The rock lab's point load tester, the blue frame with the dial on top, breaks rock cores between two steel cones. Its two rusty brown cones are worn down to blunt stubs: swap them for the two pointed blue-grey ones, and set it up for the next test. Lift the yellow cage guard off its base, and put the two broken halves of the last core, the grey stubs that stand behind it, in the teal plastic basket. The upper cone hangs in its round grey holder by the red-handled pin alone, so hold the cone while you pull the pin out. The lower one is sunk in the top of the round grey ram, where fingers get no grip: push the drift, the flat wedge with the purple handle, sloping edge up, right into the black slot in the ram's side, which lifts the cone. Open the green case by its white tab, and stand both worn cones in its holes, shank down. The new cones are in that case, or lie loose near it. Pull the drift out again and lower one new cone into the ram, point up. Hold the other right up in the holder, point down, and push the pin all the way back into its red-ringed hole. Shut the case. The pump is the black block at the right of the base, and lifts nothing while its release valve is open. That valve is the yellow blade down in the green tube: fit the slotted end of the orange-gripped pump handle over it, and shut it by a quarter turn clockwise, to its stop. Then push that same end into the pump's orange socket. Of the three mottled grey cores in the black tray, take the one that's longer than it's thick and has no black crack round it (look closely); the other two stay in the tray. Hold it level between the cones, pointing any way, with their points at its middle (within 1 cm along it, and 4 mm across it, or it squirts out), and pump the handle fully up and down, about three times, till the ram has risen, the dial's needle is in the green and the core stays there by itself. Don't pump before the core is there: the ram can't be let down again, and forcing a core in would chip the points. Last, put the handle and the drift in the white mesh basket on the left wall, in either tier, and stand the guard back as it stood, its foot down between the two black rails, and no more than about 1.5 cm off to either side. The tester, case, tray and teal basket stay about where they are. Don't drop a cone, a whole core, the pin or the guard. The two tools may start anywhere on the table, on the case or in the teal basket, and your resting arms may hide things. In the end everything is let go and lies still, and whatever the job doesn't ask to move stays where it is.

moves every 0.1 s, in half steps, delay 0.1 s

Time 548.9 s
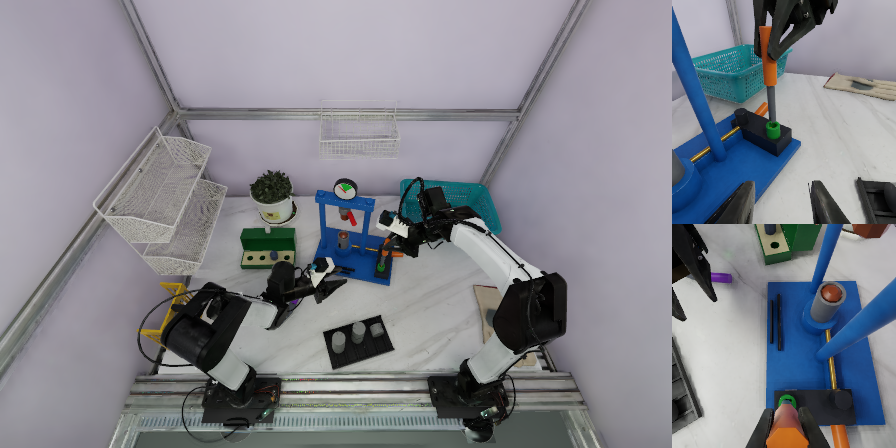C551 R538672366434573517524499597018 L508684348592514537537503407035

L496522499492500504500
L498508499
hold
hold
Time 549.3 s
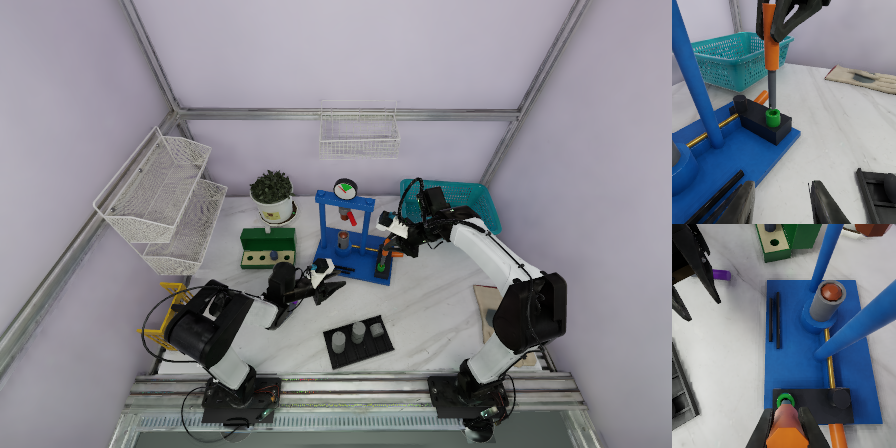C551 R538672367435574518523497597018 L507688349591517537538500407035

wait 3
R500474500503516502490
R500450500505532504490
R501448498505546506490
R503452502504556508490
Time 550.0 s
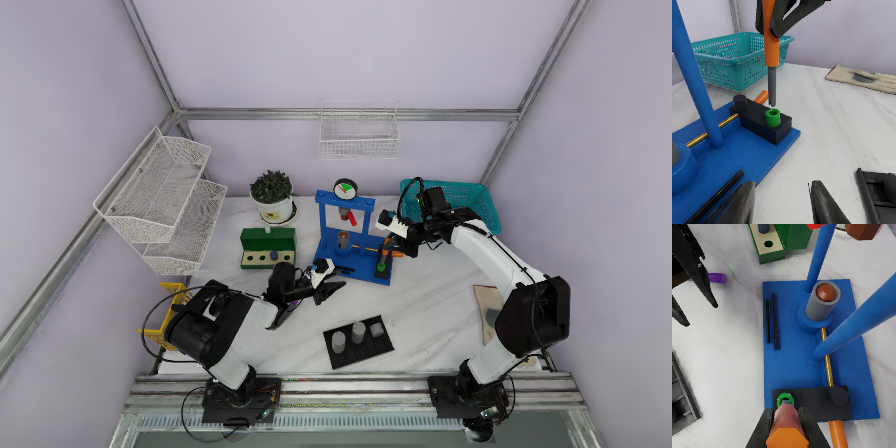C551 R538669366436573523529496596018 L507688349591517537538499407035

R508474509500560507490
R509488517497564508490
R511492521498566506490
R511490521500566507490
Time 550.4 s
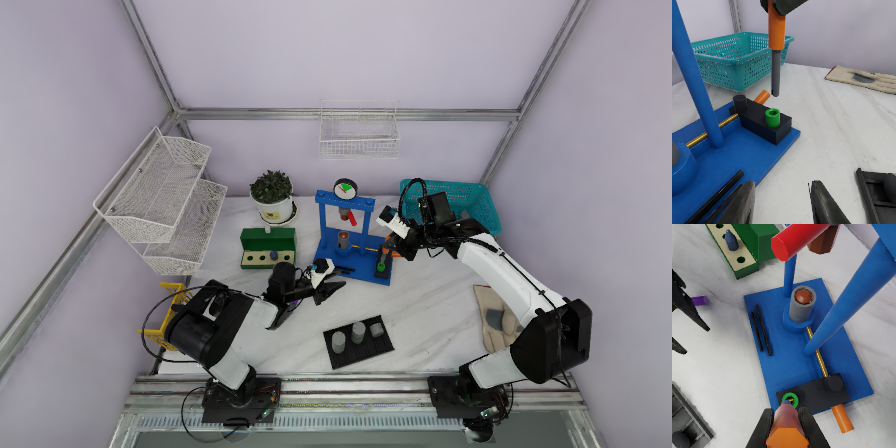C551 R538666365442573538552497585018 L507688348591517537538499407035

R513484523501568508490
R515484524503568510490
R517486523504568508490
R517486523504570508490
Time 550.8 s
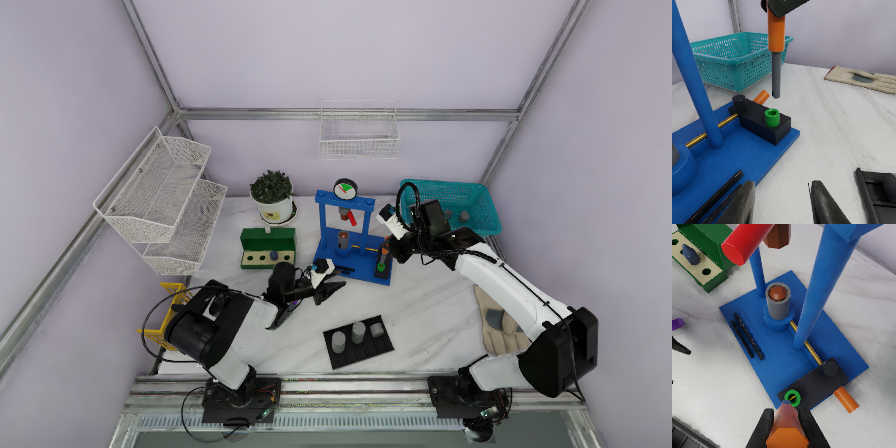C551 R538666365453573549571498571018 L507688348591517537538499407035

R516506525499570504490
R515526529497570500490
R518526529497570500490
R519522527497570500490
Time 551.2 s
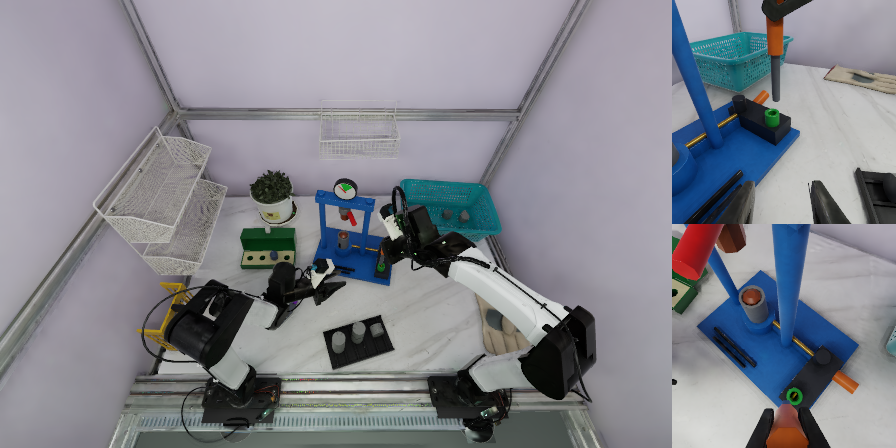C551 R537667365467574559587500549018 L507688348591517537538499407035

R520504523503572502490
R521488521506572502490
R523484520508572503490
R525488517507572500490
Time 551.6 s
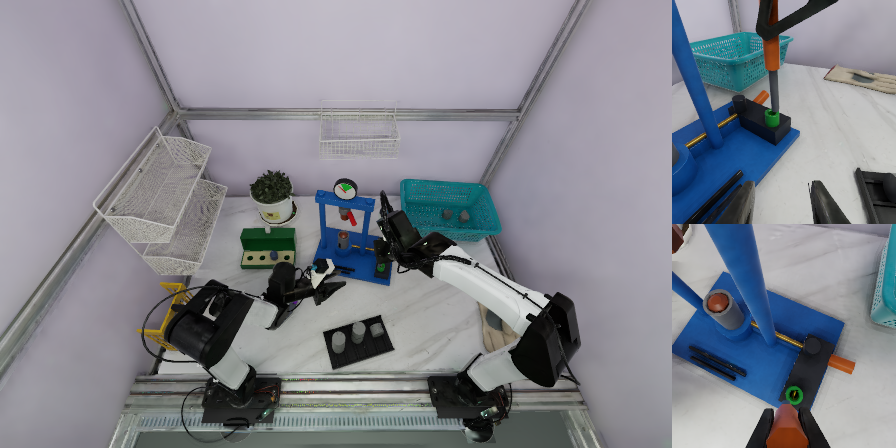C551 R537671367486576563597500522018 L507688348591517537538499407035

R529498512506572499490
R528502509504570498490
R535486504511554506490
R540466498519538512490
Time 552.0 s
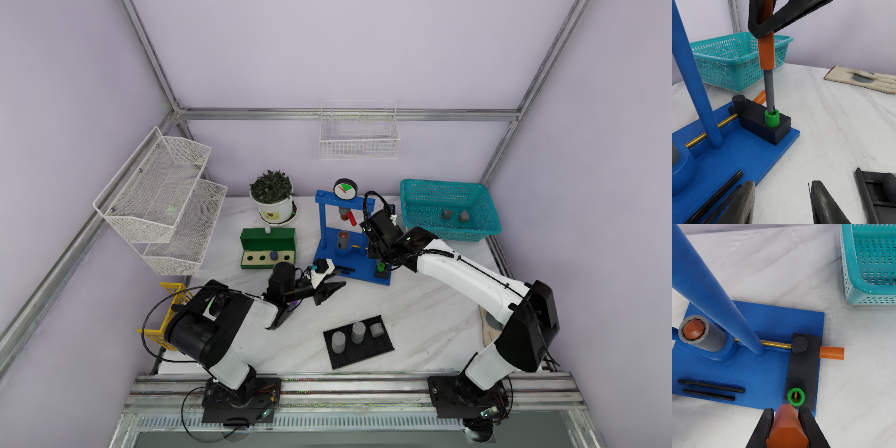C551 R537671368505576565600501491018 L507688348591517537538499407035

R534474498517524508490
R526482502513516503490
R516496509508512499490
R511508511505510496490
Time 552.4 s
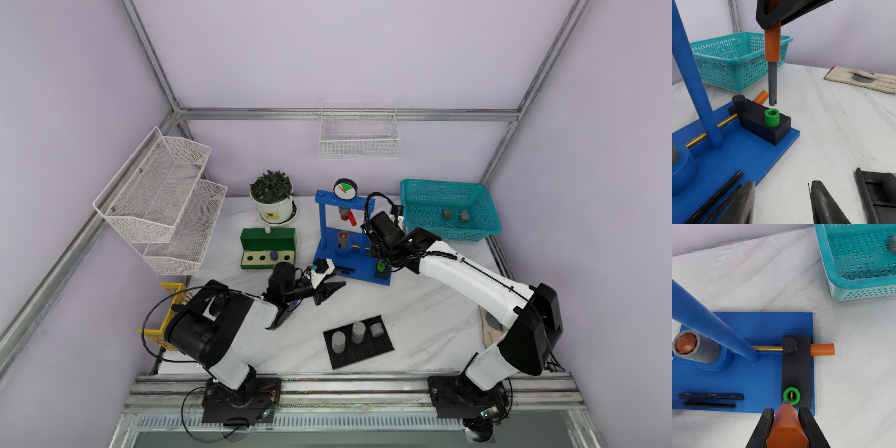C551 R540669367509574567598505482018 L507688348591517537538499407035

R511514511502510494490
R509520512502510491490
R509520512502508491490
R510514510503508492490
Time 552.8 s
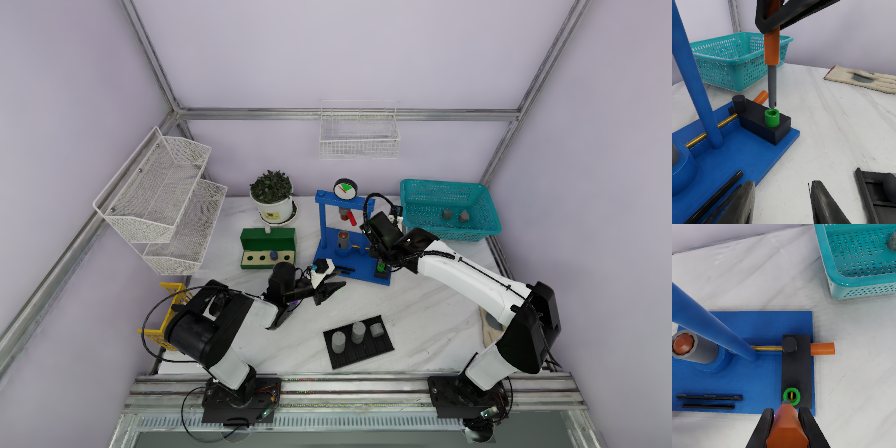C551 R539671367510575566598504481018 L507688348591517537538499407035

R511504509505508494490
R511502509506508495490
R511502509505508496490
R511502509505508496490
R510504507504506495490
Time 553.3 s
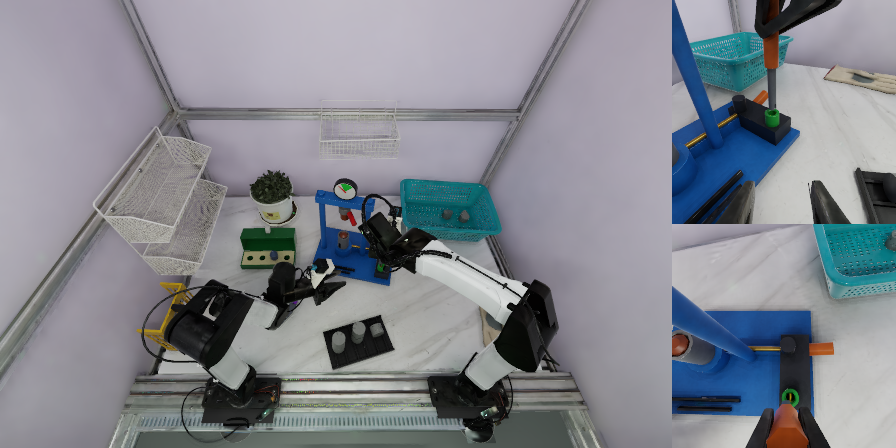C551 R540671367511574566598503480018 L507688348591517537538499407035

R508504506502504497490
R505506504
R503502502
hold
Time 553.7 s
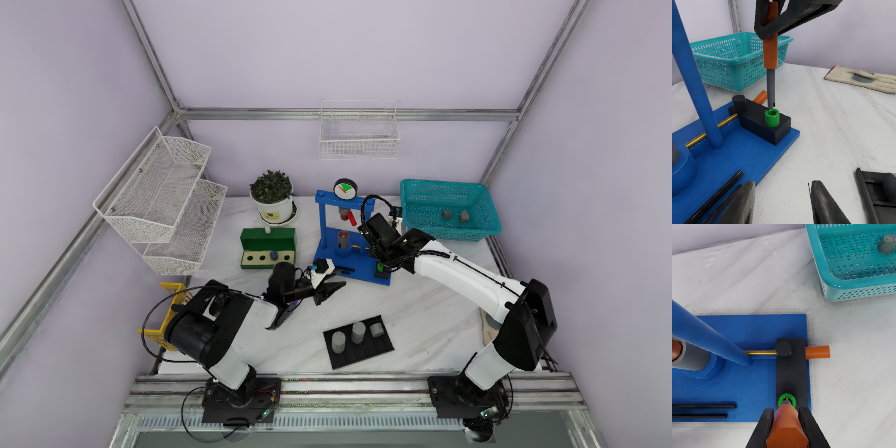C551 R541672368514573567597502478018 L507688348591517537538499407035

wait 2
R499508502498500499490
R498514503497500498490
R495522504495500496490
R496524502494500495490
R499516502
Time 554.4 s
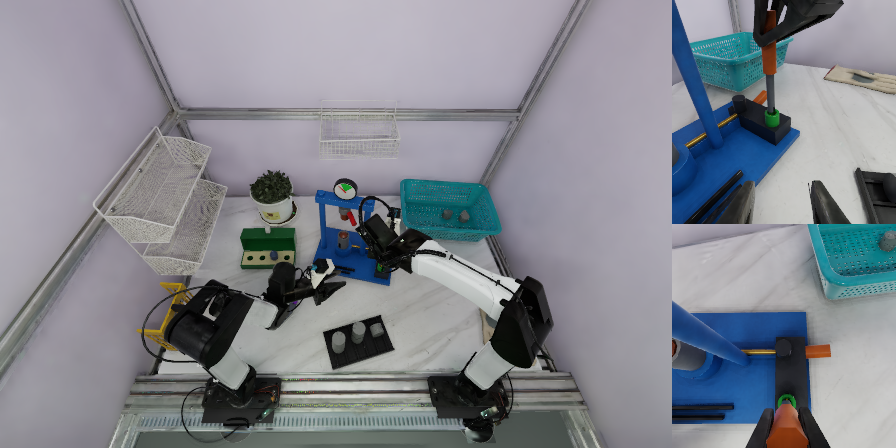C551 R540674369515574565597500478018 L507688348591517537538499407035

R499512502
R499510502497500498490
R499512502
R499516502
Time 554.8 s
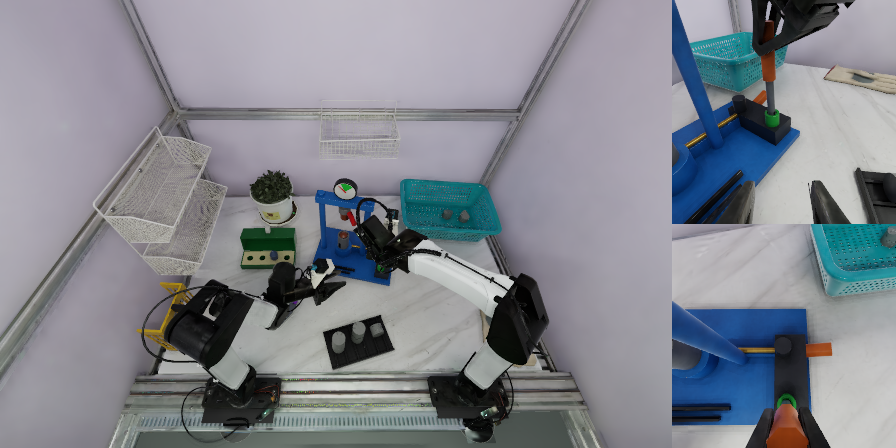C551 R540677369516575564597498478018 L507688348591517537538499407035

R500516500495500496490
R500514500
R500512500
R501506498
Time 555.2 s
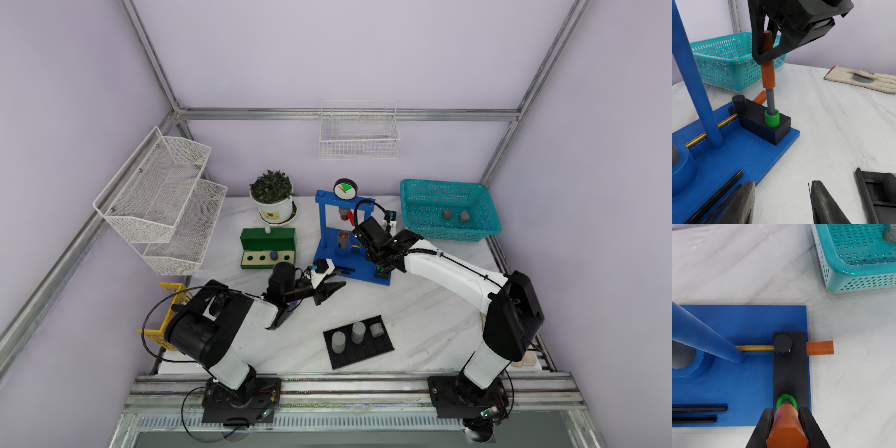C551 R540679369517576563597496478018 L507688348591517537538499407035

R500504497
R500504497
R501504498
R501504498
R501504498
R500504497
R500504497
R501504498
R501504498
R501504498
R500504497
R501504498498500499537
R501504498498500499537
R501502498498500499529
R501494498
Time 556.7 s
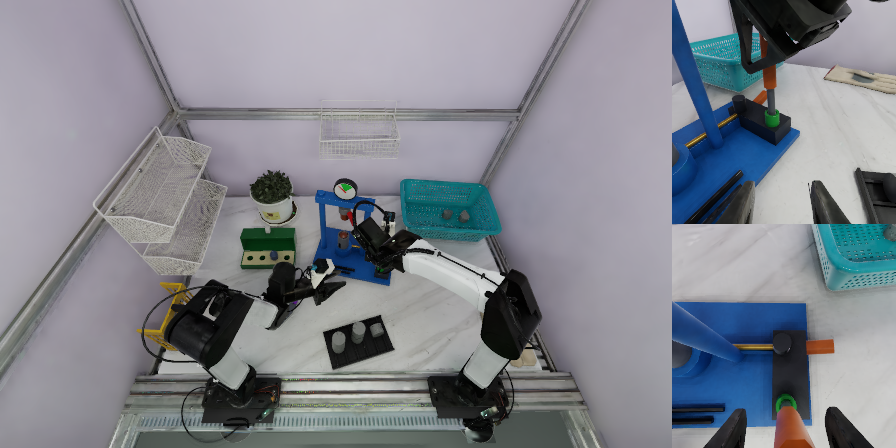C551 R540680369518576562597495478053 L507688348591517537538499407035

R501492498
R500492500
R498492499
R500490500502484504500
R500490500504468505500
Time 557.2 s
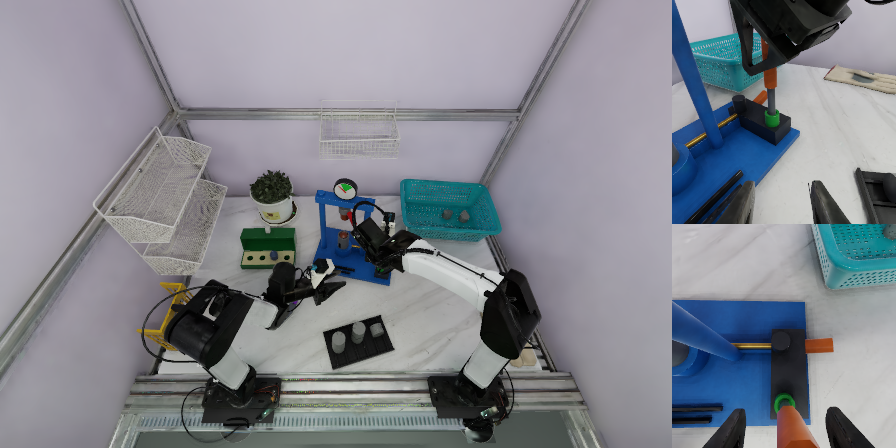C551 R540681369518577562597494478054 L507688348591517537538499407035

R497488500504452508500
R491480506506444509500
R479476511509440512500
R474478511510436510500
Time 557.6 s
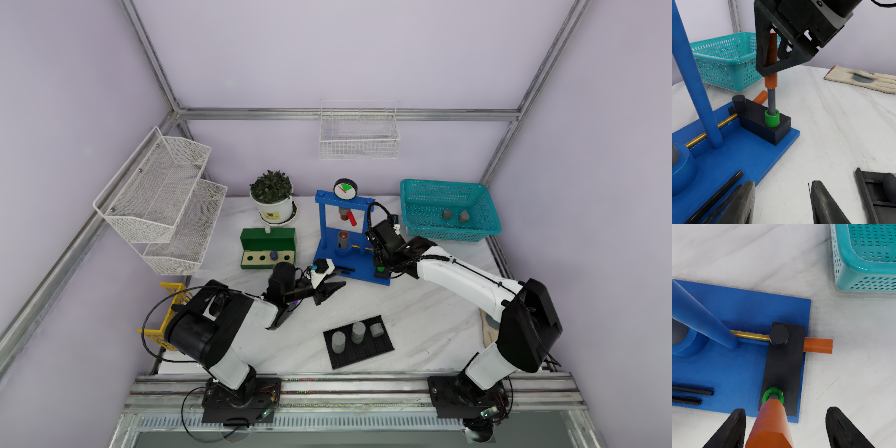C551 R543681367507578563600495495054 L507688348591517537538499407035

R471482508510434510500
R471480508510432510500
R470478507510432510500
R468476506510432507500
